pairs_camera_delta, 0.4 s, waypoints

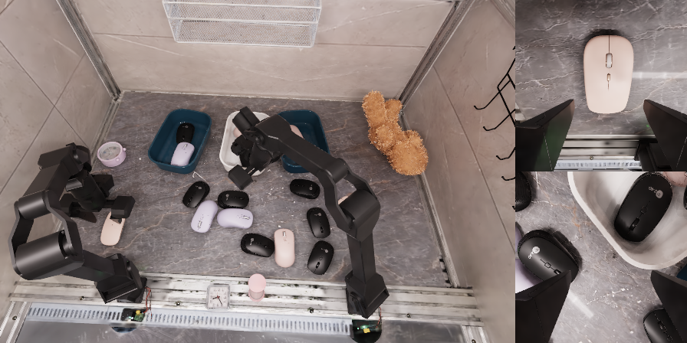R -7 0 857, -15 38 91, 71 -60 37, 77. L -429 139 797, -2 67 74, 100 4 -1, 68. Camera 821, 2 -52 -85

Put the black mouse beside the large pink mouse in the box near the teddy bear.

R: position x=-20 y=+161 z=-74 rotation rx=-6.2 ry=-5.9 rz=-26.3 grip=+1 | L: position x=+0 y=+0 z=+0 rotation rx=-0.1 ry=+0.0 rz=+0.0 grip=+1
